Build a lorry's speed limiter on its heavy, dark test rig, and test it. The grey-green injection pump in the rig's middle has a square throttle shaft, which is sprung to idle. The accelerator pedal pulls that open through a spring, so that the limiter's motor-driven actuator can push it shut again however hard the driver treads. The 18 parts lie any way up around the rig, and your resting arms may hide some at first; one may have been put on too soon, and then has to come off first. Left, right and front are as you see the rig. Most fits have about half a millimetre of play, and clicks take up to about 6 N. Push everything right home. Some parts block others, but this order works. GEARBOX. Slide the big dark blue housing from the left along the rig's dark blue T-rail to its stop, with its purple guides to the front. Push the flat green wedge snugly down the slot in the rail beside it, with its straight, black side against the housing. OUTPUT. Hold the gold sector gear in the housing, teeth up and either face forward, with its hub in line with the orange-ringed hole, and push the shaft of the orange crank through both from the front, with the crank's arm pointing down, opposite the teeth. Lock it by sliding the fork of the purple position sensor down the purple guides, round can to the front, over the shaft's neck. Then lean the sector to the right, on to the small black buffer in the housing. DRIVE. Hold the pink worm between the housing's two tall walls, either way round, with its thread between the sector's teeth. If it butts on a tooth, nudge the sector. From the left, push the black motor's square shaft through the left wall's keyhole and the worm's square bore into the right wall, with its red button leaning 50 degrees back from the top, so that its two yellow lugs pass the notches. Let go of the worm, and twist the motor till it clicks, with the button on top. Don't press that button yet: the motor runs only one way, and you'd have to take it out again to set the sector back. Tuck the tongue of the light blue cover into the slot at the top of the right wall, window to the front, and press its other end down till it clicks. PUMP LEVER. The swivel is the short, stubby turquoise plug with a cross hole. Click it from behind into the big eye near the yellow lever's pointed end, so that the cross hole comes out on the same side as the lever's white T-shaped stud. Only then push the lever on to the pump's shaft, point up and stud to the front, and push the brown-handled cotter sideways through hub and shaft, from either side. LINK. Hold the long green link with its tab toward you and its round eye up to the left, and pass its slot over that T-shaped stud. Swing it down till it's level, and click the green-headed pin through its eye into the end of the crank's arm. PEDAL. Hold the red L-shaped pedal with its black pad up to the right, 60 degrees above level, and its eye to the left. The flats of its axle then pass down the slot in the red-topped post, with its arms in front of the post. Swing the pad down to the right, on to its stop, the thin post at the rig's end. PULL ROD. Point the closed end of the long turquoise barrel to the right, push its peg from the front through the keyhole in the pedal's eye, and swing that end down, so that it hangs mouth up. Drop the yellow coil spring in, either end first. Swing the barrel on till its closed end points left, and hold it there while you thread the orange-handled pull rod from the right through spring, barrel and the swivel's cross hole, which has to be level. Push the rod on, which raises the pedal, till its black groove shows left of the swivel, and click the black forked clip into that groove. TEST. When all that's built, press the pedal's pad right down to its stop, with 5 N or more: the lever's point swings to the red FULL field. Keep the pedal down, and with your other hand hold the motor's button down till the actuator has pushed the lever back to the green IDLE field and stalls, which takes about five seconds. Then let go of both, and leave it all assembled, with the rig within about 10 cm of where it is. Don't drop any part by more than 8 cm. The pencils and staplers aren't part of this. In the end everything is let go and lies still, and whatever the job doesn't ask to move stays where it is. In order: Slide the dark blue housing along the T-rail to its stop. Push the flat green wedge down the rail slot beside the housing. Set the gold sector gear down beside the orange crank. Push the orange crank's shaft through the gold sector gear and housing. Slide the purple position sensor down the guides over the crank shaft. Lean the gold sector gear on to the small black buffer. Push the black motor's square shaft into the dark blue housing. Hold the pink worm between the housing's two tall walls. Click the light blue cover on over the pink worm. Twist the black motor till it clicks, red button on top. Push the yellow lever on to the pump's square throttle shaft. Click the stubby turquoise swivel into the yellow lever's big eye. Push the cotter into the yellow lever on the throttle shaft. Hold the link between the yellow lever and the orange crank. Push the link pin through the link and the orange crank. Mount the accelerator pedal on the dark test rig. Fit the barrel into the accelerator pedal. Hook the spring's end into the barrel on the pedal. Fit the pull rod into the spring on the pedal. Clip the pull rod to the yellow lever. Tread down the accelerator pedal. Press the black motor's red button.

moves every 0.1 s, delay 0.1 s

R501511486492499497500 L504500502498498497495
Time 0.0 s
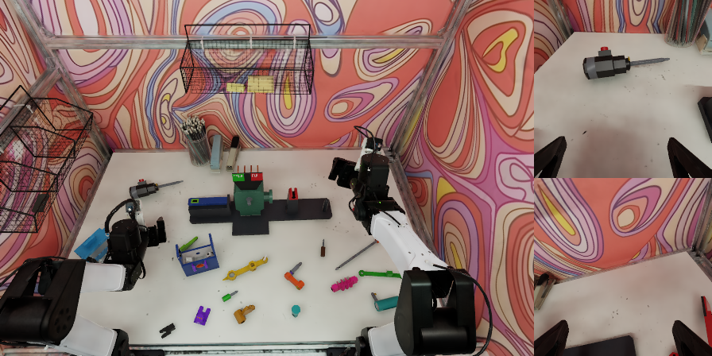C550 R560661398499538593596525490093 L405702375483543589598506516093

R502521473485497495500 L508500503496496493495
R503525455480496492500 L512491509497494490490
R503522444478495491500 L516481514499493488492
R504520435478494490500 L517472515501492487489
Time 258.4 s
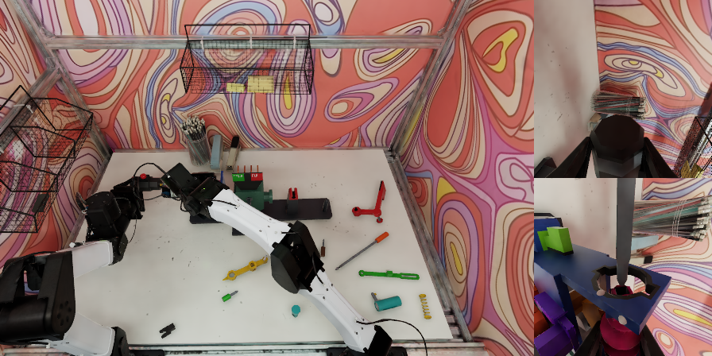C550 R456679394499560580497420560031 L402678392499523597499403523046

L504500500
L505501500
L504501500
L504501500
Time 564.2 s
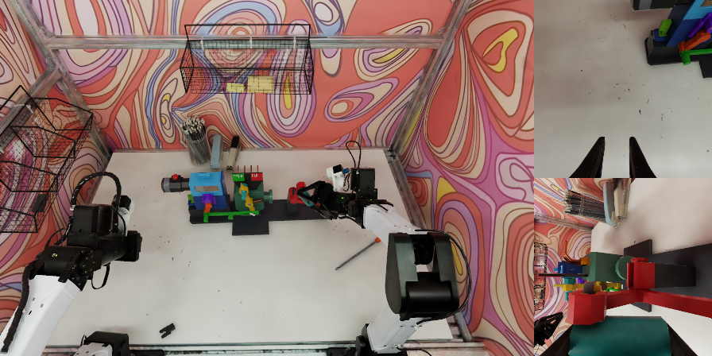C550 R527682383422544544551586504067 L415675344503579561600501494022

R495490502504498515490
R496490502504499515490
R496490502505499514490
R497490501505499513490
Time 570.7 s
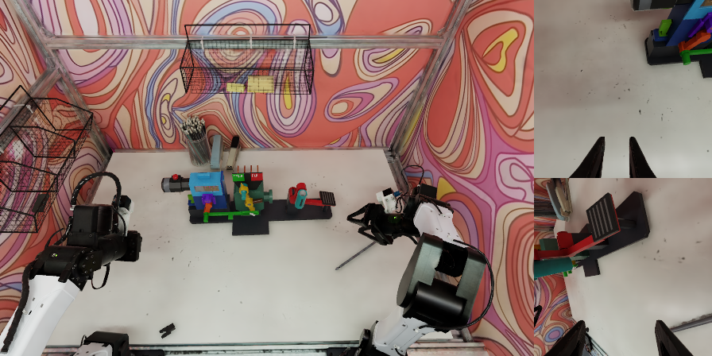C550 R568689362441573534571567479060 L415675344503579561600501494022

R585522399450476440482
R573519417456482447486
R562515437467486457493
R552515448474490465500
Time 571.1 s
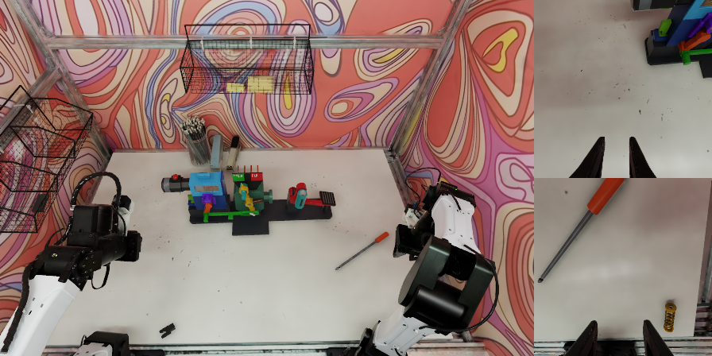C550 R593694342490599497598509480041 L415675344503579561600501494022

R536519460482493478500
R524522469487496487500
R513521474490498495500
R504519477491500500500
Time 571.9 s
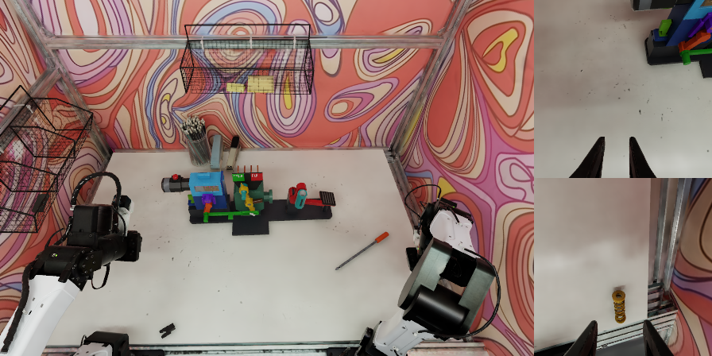C550 R608702329520596480597477490041 L415675344503579561600501494022

R494507484493500503500
R494507484492500503500
R495505486493501502500
R496503490495501502500
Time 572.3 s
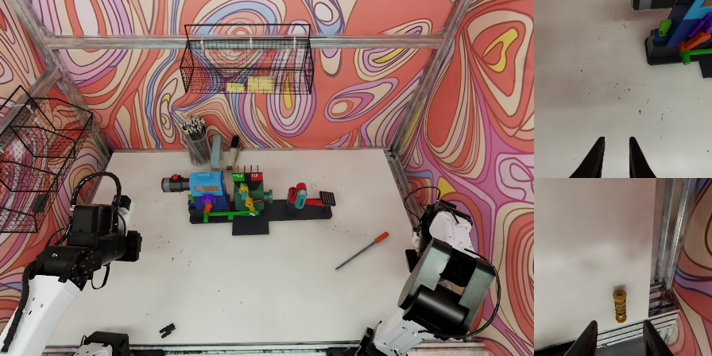C550 R608703328520596478597478490041 L415675344503579561600501494022

R497503493496501502500
R497503495497500501500
R498502497
hold
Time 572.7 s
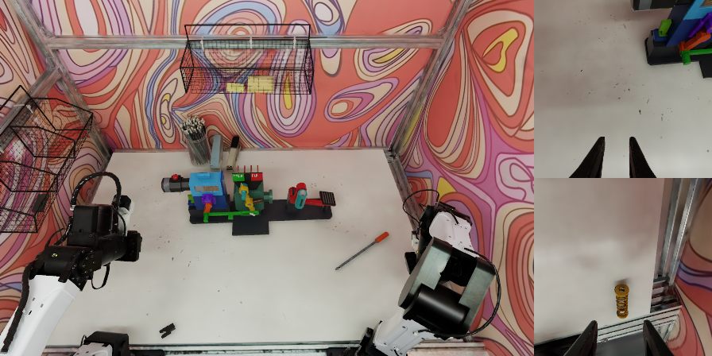C550 R607704325519595475597479491041 L415675344503579561600501494022

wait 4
R503505503502501499500
R506509504503500499500
R507515502503500499500
R507517501503500499500
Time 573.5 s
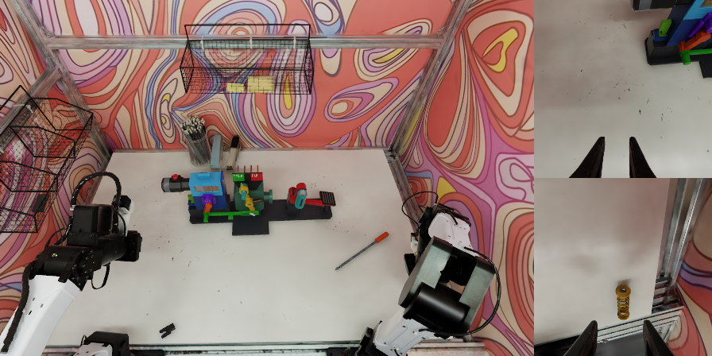C550 R607705325518595473597479491041 L415675344503579561600501494022

R507517500503500499504
R506515501503499499500
R506512502503499499500
R505510503
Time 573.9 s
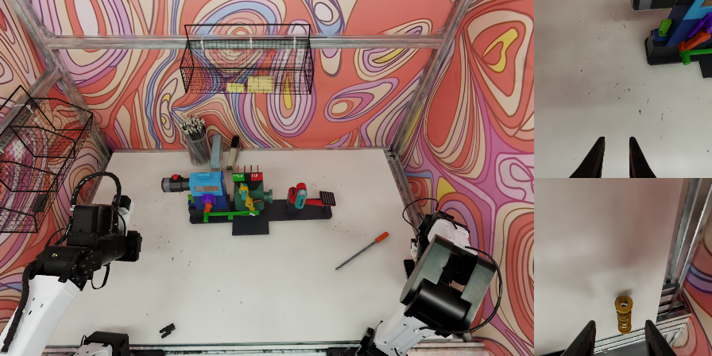C550 R608711323518595473597479490044 L415675344503579561600501494022

R505509503
R505509502
R505508501
R505508501
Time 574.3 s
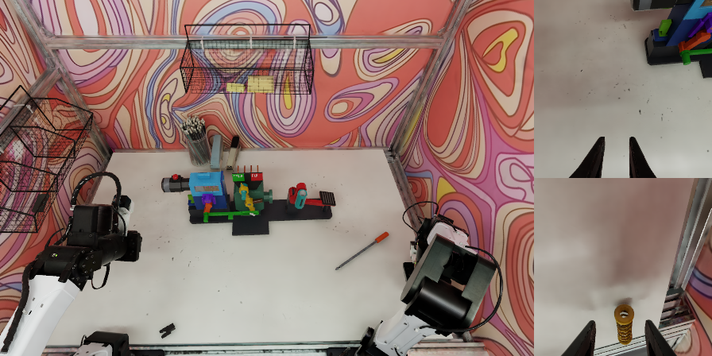C550 R608713322518595474597479490044 L415675344503579561600501494022

R504507501501499500489
R503507501501499500489
R502504501501499500494
R502502502
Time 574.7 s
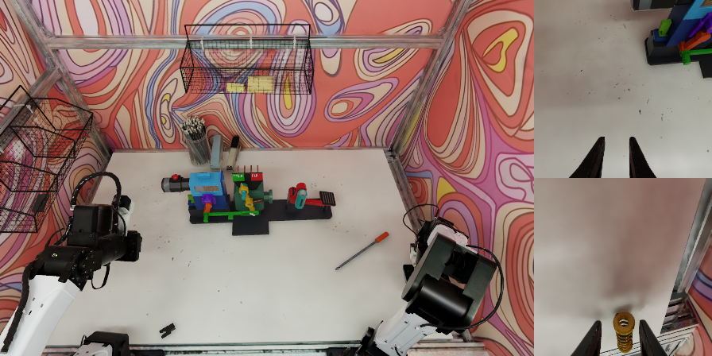C550 R608715321518595473597479490034 L415675344503579561600501494022

R503501503
R503501503
R503501503
R502501502
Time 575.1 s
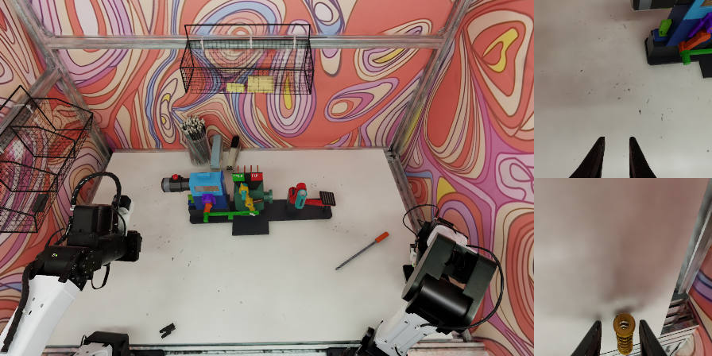C550 R609716322518595474597479490034 L415675344503579561600501494022

hold
hold
hold
hold
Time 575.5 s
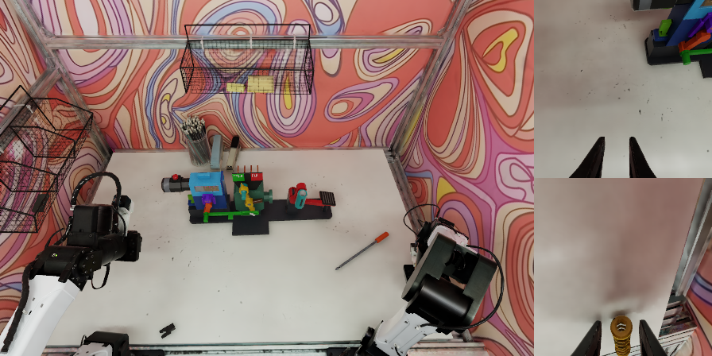C550 R609716322519595475597478491034 L415675344503579561600501494022

R499500500500500500473
R499500500500500500473
R499500500500500500488
R499500500500500500490
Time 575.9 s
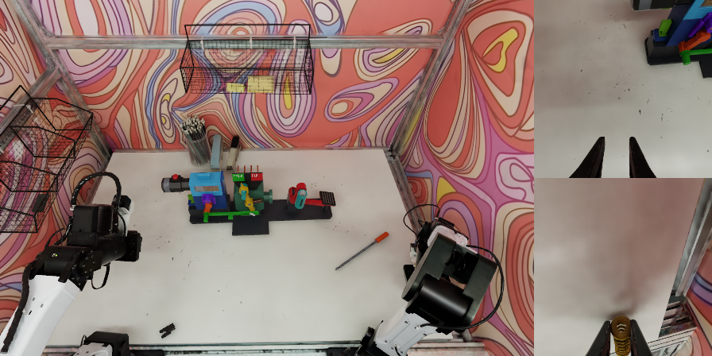C550 R609716322519595475597478491017 L415675344503579561600501494022

R499500500500500500490
R499500500500500500490
R498500498499500501490
R497499497
R493492495497501502490
R489484493496501503490
R486473495496501503490
R485462502
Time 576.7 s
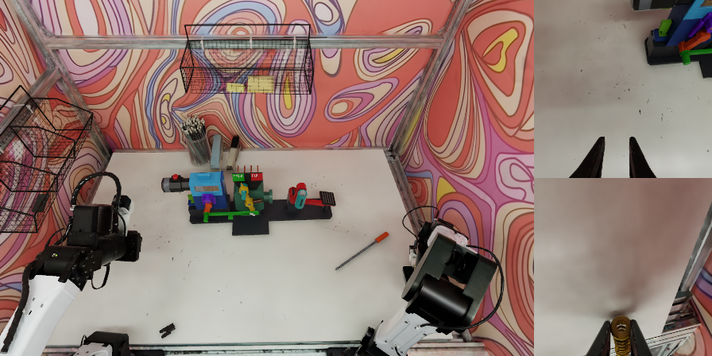C550 R607715320516594471598481491017 L415675344503579561600501494022

R490457513503501498490
R492460518506501496490
R495473512504501497490
R496483506503501499490
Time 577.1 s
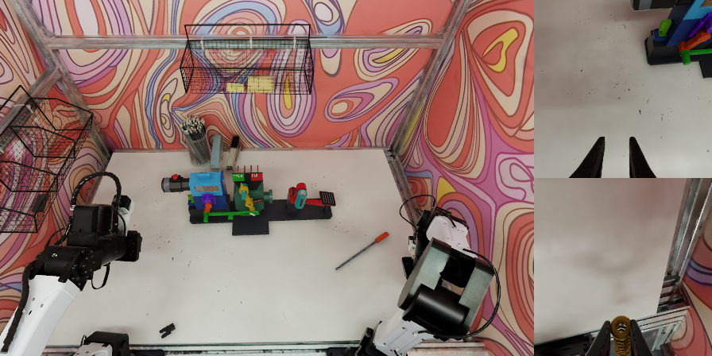C550 R605706323518595473598479492017 L415675344503579561600501494022

R498489502
R499489503
R500489504503501499490
R501490504503501498490
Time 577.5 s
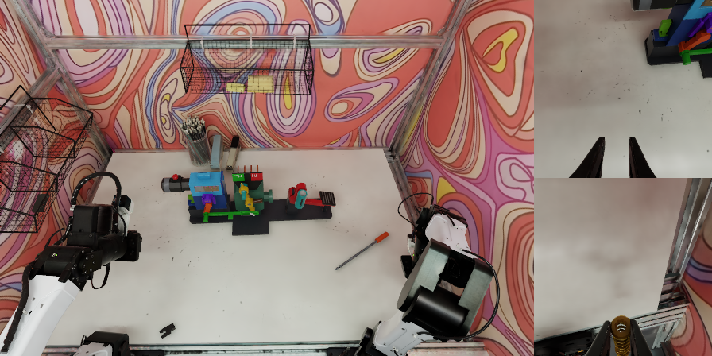C550 R604705323517595472598480492017 L415675344503579561600501494022

R501491504503501498490
R501494503
R500497502
hold
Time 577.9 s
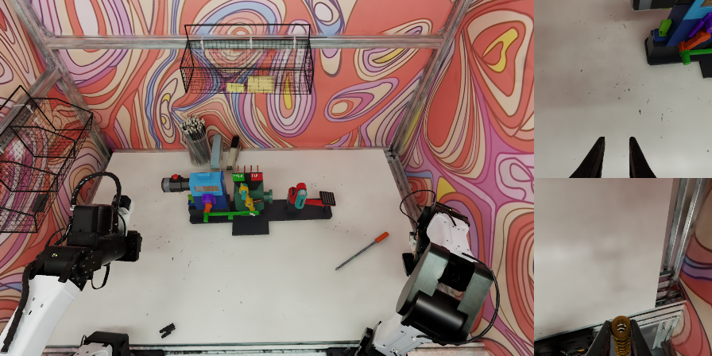C550 R604702324518595474597479490017 L415675344503579561600501494022

hold
hold
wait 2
R500502523510500500490
R499503546520500499490
